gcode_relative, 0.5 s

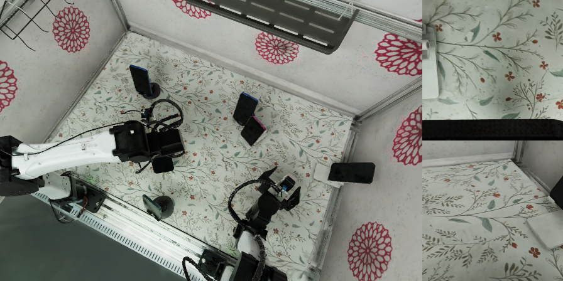R 359 -360 101, 90 -33 -28, -33 -94 5, 93. L 269 78 158, 28 19 -94, 57 -82 0, 71. Camera 161 -170 853, 27 13 -95, 43 -90 0

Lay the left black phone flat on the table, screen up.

T2 G91 G1 X3.8 Y-39.9 Z-35.4 A-6.0 B10.6 C-2.2 S55.7
